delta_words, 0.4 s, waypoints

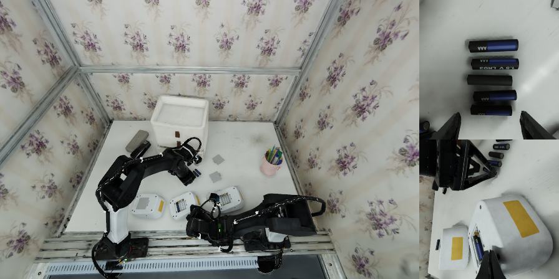R -47 818 283, -47 53 71, 67 74 -11, 0. L -90 859 452, 16 98 15, 67 0 -74, 60. Camera 882, 3 77 64, 100 -3 0

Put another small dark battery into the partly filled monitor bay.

R right 1 down 2 tipright 1 L right 2 down 9 away 1 cw 2 open 1
